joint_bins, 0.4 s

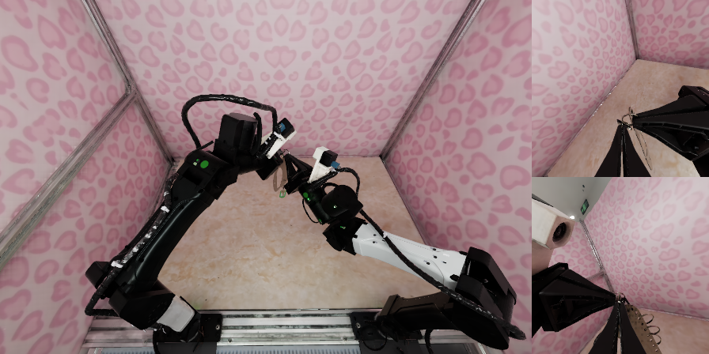R joints 45 84 55 47 13 20, 357 -5 394, 81 50 31, 59 -71 -38, 2. L joints -34 92 110 -46 8 24, 366 26 405, 65 -60 -47, -76 -57 -31, 2. Camera -49 60 800, 64 0 -77, -1 -100 -1

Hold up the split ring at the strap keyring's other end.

128 128 127 129 128 139 0 128 128 128 128 128 128 0
